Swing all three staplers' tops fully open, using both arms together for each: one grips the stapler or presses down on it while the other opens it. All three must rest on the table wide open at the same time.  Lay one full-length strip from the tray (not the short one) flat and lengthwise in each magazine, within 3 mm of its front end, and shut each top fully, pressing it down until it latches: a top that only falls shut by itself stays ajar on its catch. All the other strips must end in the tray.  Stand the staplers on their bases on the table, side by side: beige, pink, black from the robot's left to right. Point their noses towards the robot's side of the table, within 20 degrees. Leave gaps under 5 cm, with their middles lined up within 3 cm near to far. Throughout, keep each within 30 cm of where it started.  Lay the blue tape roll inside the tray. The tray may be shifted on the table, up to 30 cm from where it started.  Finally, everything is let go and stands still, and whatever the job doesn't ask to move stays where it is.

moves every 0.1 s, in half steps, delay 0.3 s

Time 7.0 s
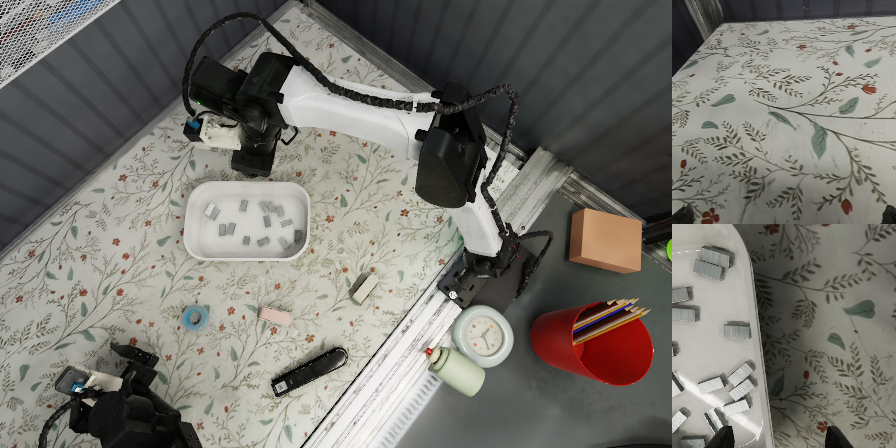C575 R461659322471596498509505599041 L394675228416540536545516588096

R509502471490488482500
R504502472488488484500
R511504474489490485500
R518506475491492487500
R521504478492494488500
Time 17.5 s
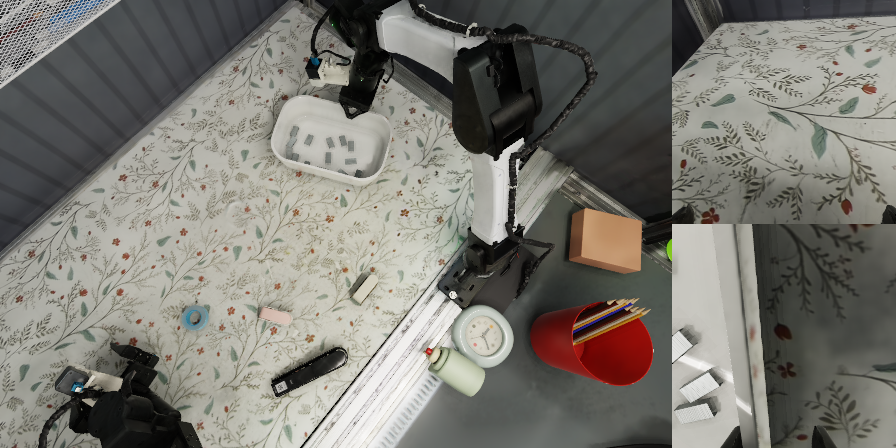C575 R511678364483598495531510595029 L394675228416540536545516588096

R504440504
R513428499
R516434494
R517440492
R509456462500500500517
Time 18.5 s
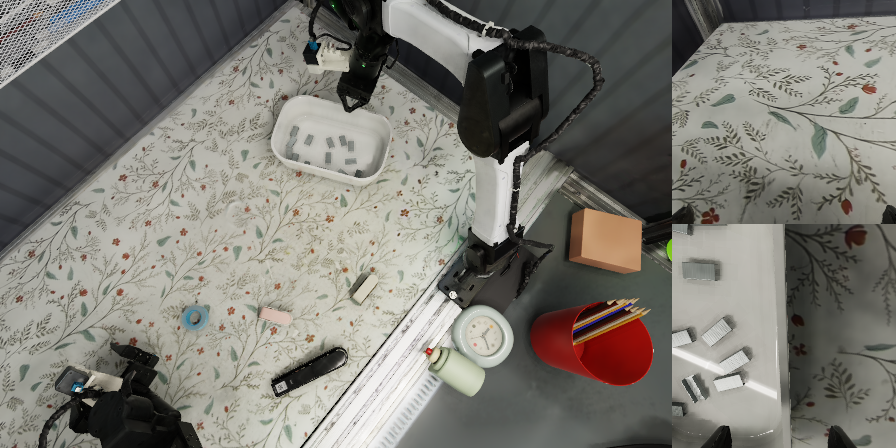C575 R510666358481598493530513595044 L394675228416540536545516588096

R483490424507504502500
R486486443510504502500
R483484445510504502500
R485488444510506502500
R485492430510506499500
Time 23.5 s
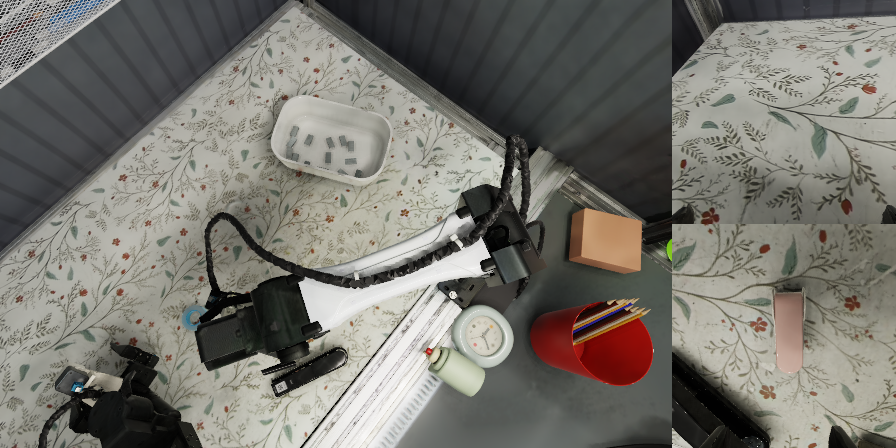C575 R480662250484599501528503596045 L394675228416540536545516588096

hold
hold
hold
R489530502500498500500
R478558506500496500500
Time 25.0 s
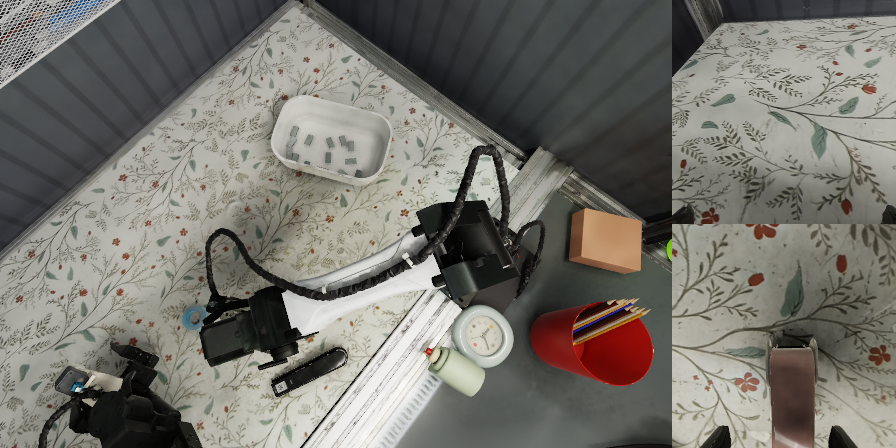C575 R474680251483598504526500597045 L394675228416540536545516588096

R501512507
R505512509
R507512510497498497495
R507512510499498496495
R507508507497498497495
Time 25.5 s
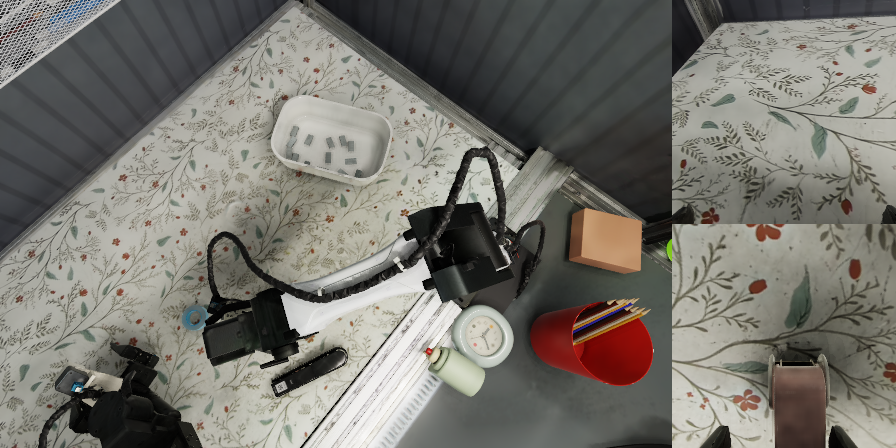C575 R473682251482598504526501597045 L394675228416540536545516588096

R503502500499498499490
R503502497499498499495
R503500497499500499490
R501500499500500500490
R501500499500500500490
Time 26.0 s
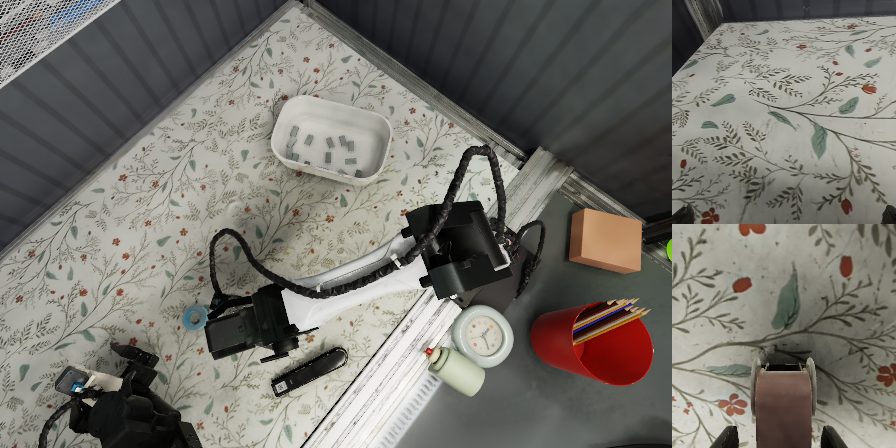C575 R474683252483598504525501597034 L394675228416540536545516588096

R501500499500500500490
R500500500500500500490
R500500500500500500490
R500500500500500500490
R500500500500500500495
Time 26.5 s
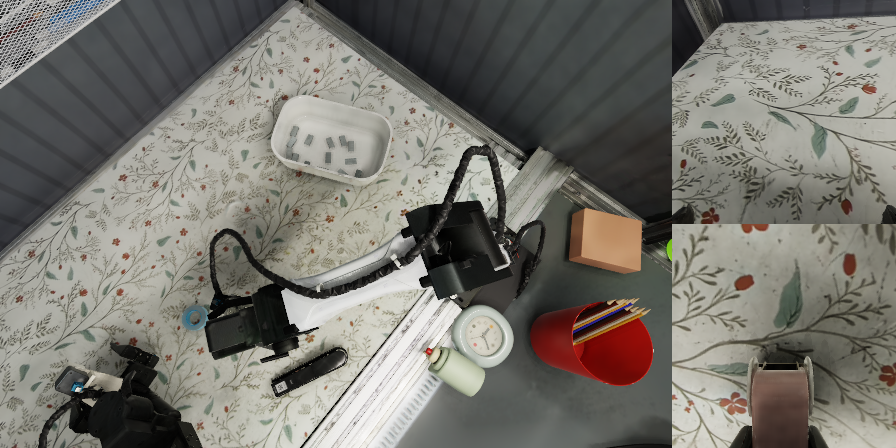C575 R474683252483599503525501597021 L394675228416540536545516588096

R500500500500500500495
R500480500500500500495
R501462499500500500505
R501452499
R496442498
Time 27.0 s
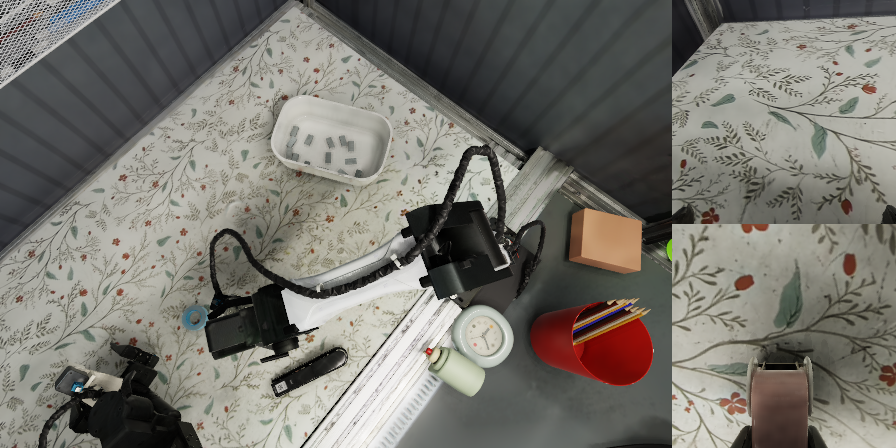C575 R474683252483599503525501597021 L394675228416540536545516588096

R492448497
R492456497497500506500
R494462497498500507500
R492462497498500507500
R490462498498500507500
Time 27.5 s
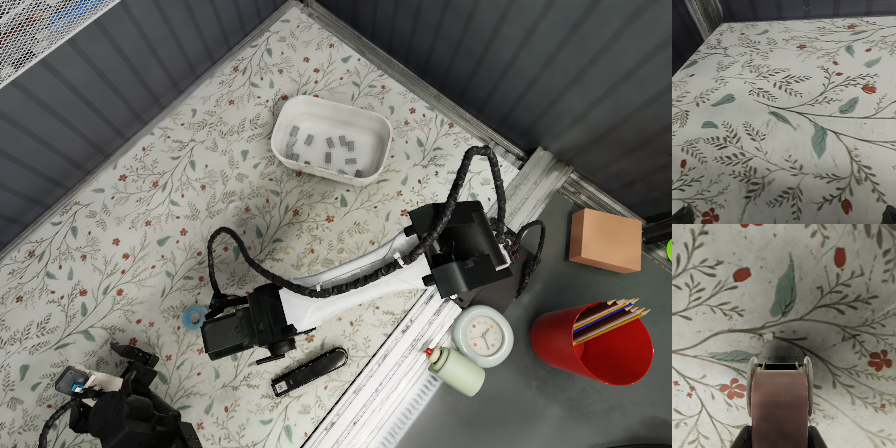C575 R475681252486599504525500597021 L394675228416540536545516588096

R490462498498500507500
R489464497497500508500
R492472497498500507500
R496484498
R499496499
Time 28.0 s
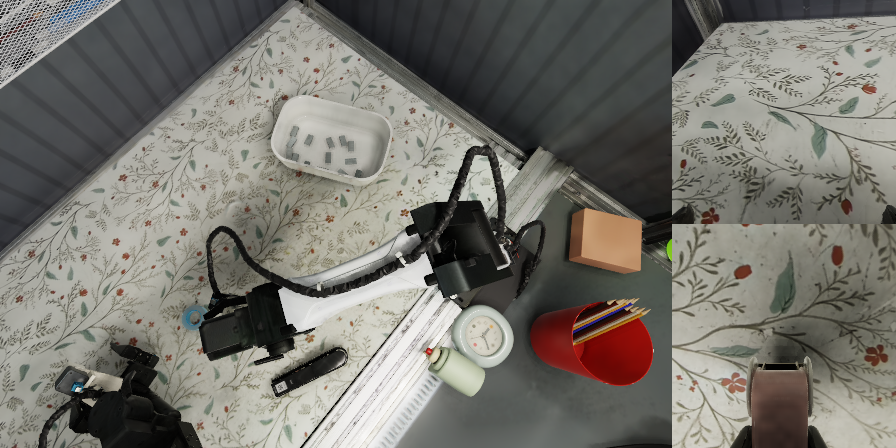C575 R475679252486599504525500597021 L394675228416540536545516588096

hold
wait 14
R512504513500514500500
R524504527500528500500
R538504536500540500500
R540494545500548503500
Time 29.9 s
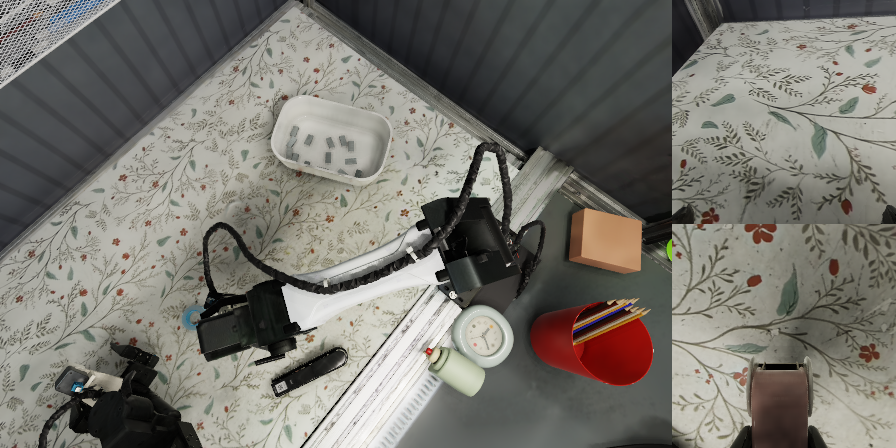C575 R474676252483599503525501597021 L394675228416540536545516588096

R533486548500552506500
R532486547500554506500
R533490548501554504500
R537496547503554503500
R534504544503548503500
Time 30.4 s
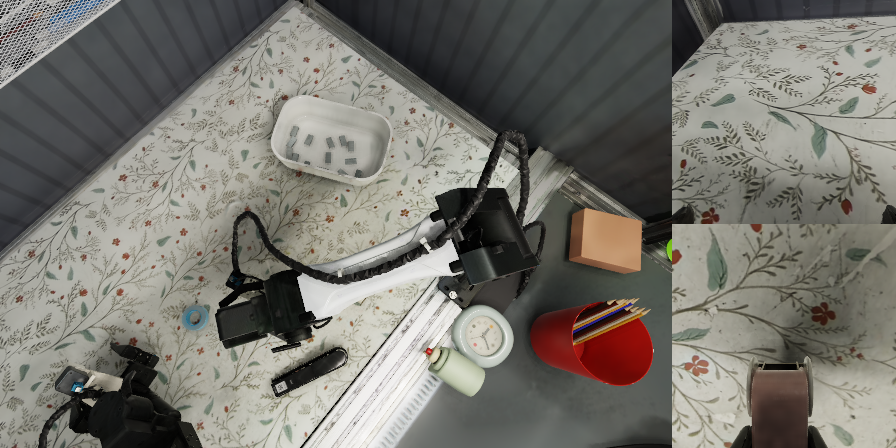C575 R482677257486599506546501589021 L394675228416540536545516588096

R529510538503542503500
R520510528503530503500
R510514520503522503500
R505514514501514504500
R504516513501510504500
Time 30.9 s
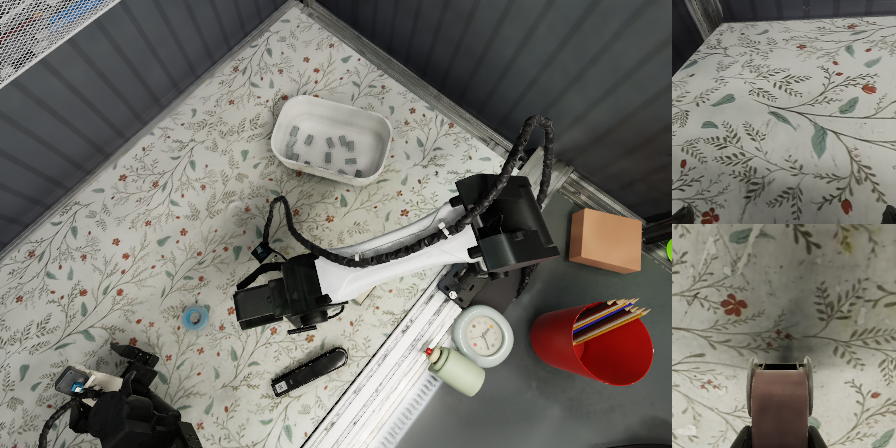C575 R489679265489599510570500572021 L394675228416540536545516588096

R504512513503508503500
R502510511501506501500
R501512510
R504514513
R505516512
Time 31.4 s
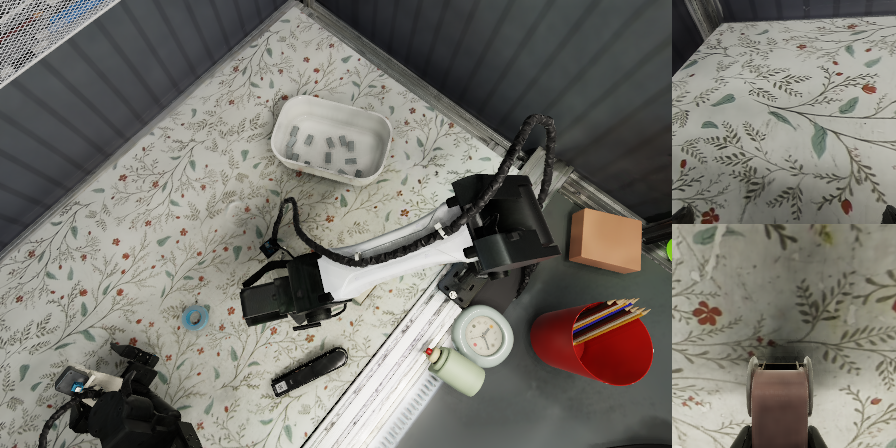C575 R489681265488599510573501569021 L394675228416540536545516588096

R507518510
R507516510
R509516510
R509514510504504496500
R509514510504504496500
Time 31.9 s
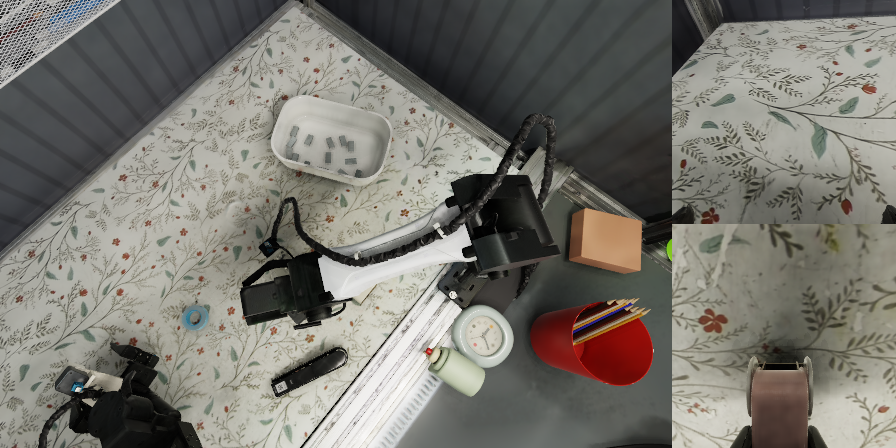C575 R488682265486599510573503568021 L394675228416540536545516588096

R509514510504504496500
R509514510504502496500
R509512510
R507510507
R503506506
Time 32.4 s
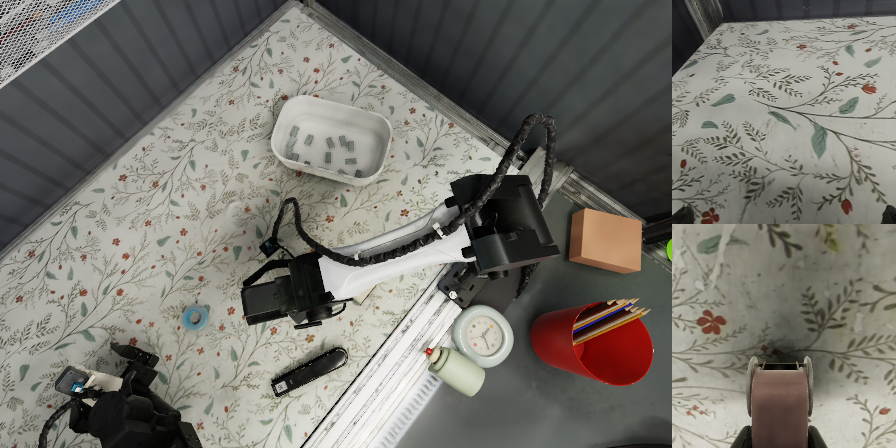C575 R488682265487599511574503568021 L394675228416540536545516588096

R503506503
R501504501
hold
hold
hold
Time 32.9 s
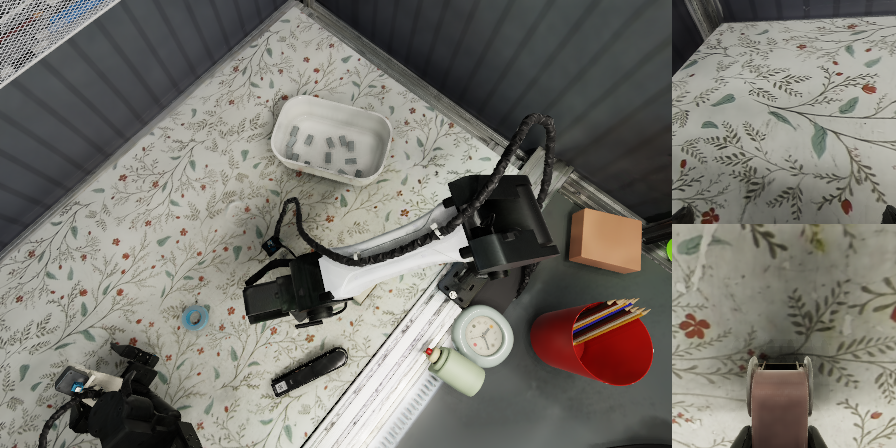C575 R489683266488598512574501567021 L394675228416540536545516588096

R500500500500500500521
R500500500500500500521
R500500500500500500514
hold
hold
hold
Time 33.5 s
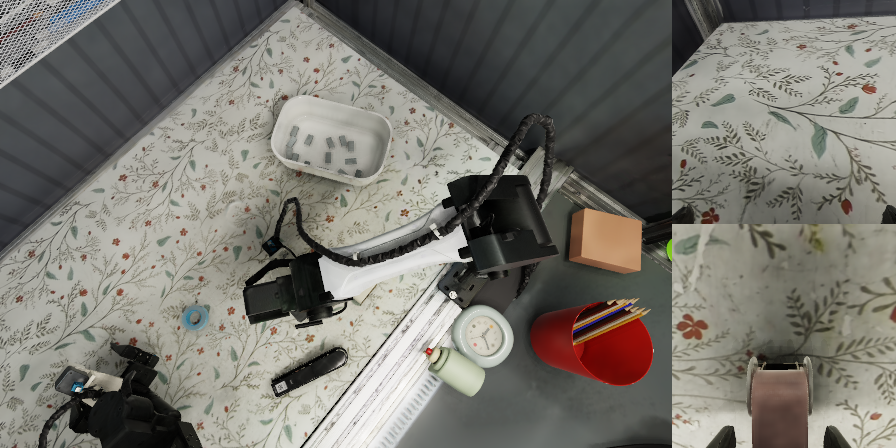C575 R489684266488598512574501567040 L394675228416540536545516588096

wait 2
R500486500
R500472500
R500450500
R496430498
R494426500
R497428500
R511442501497484503506
R523450501497468500506
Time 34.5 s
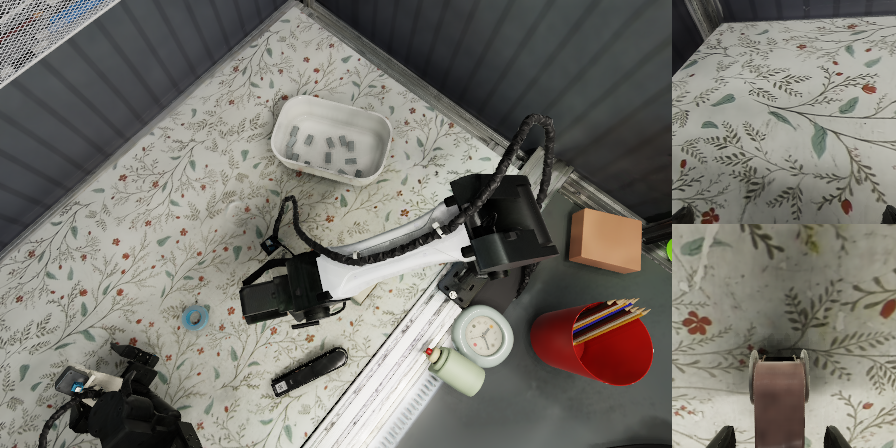C575 R489679266489599513574500567040 L394675228416540536545516588096

R530456500497454500500
R537464499494446497500
R541472495495442494500
R540476494493440495500
R539476492493438495500
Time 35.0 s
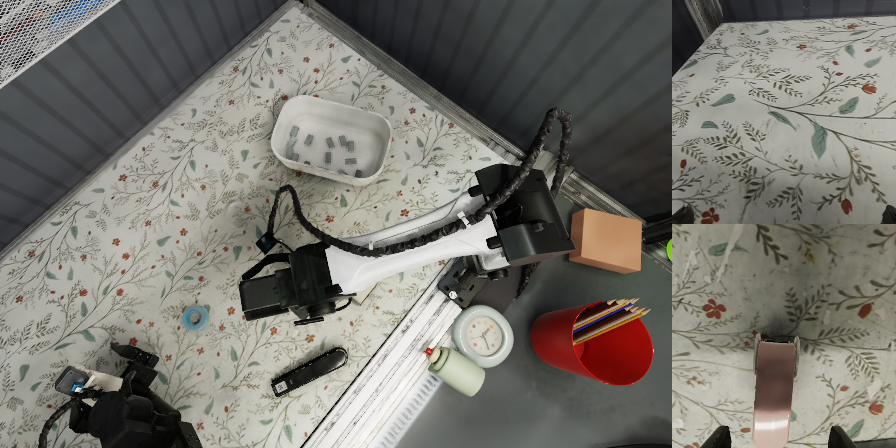C575 R491674268488599512563499578044 L394675228416540536545516588096

R539474492492436497500
R536474492492436497500
R537476491492436497500
R539476489492436500500
R539476489492436500500
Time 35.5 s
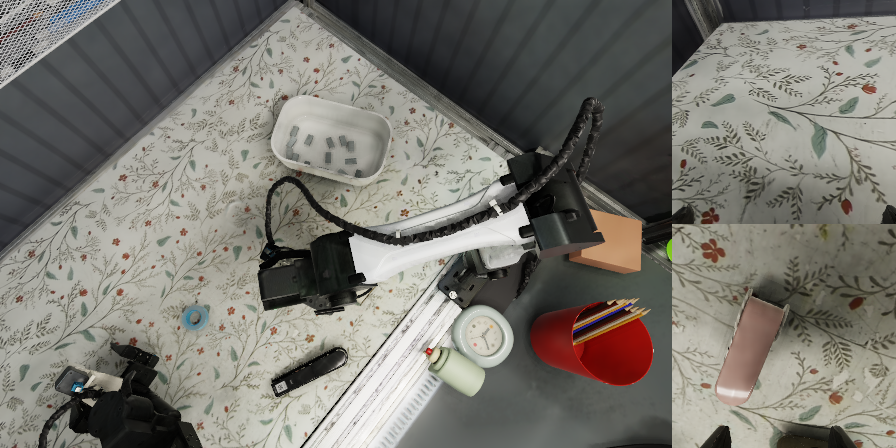C575 R497672269489599507537497593044 L394675228416540536545516588096

R539476489490436501500
R536476489490436501500
R539478489490436501500
R540478488492436500500
R540480488491436502500
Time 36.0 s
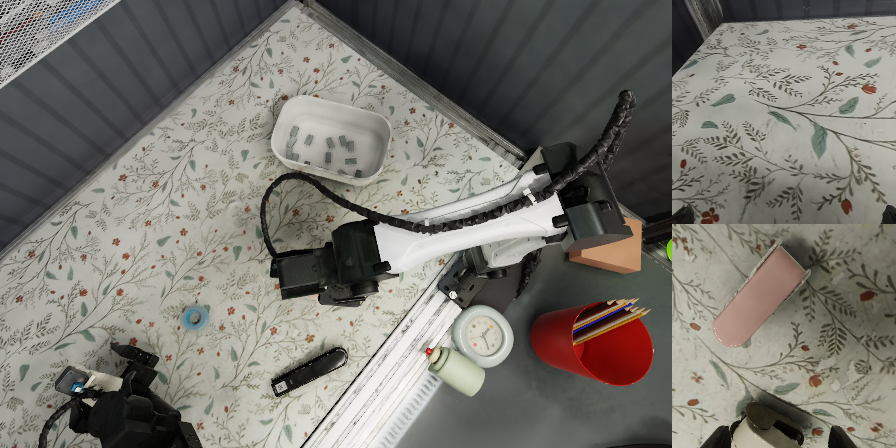C575 R504670270489599502500498600044 L394675228416540536545516588096

R540480488491434502500
R542480489490436504500
R540480488491436505500
R540480488491436505500
R538482485490440504500
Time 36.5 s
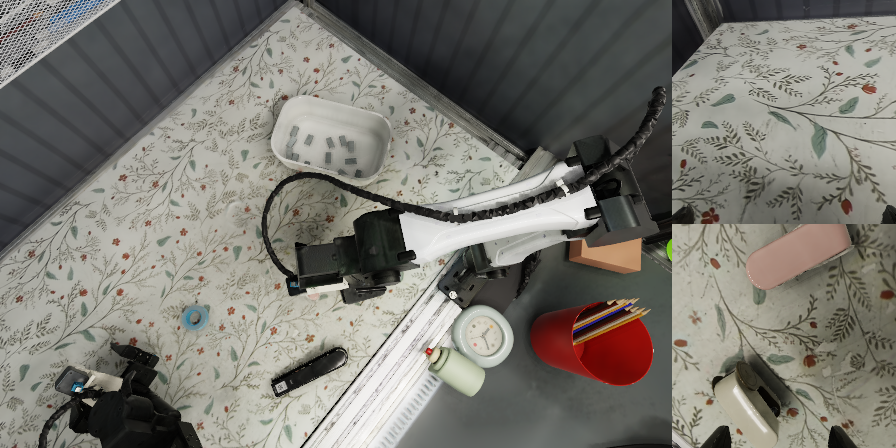C575 R510668270489599498469499595044 L394675228416540536545516588096

R530484486490450504500
R529486485491456502500
R529486485491460502500
R529486485490460504500
R525488486489468502500
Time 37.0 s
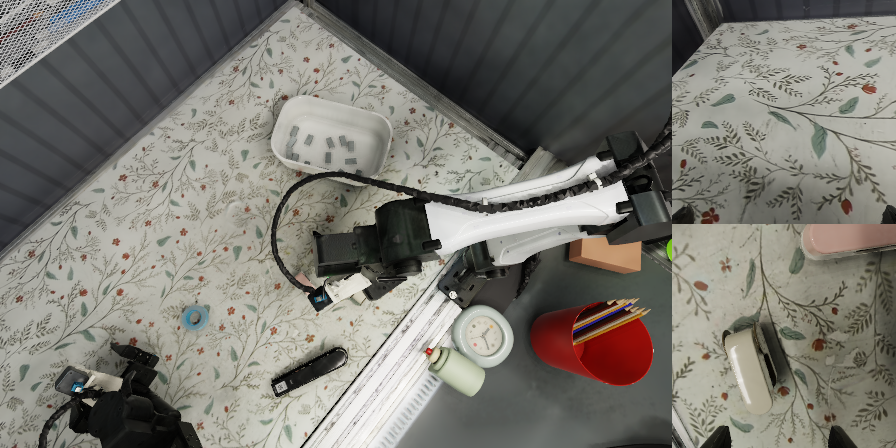C575 R515666271489599493442499581044 L394675228416540536545516588096

R522488486490472501500
R521488484490474501500
R518490484490480501500
R516490485490484501500
R514490485490490501500
